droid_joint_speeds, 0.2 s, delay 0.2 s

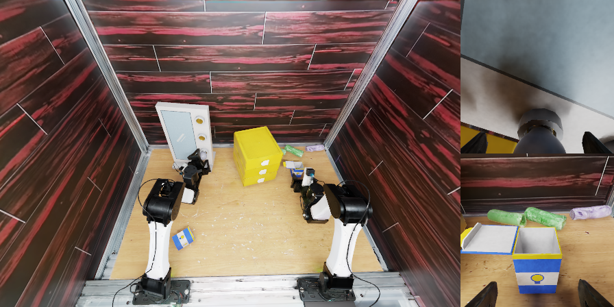R joints -3 124 38 77 0 1, 481 -324 67, 98 -5 -17, -5 -100 -1, 68. L joints -12 129 62 66 -3 -115, 567 192 127, 99 -16 -1, 8 41 91, 83. Camera -76 60 882, 66 -2 -75, -2 -100 1

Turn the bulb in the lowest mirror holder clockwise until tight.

[0.00, 0.00, 0.00, 0.00, 0.00, 0.00, 0.22, 0.00, 0.00, 0.00, 0.00, -0.01, 0.00, 0.04]
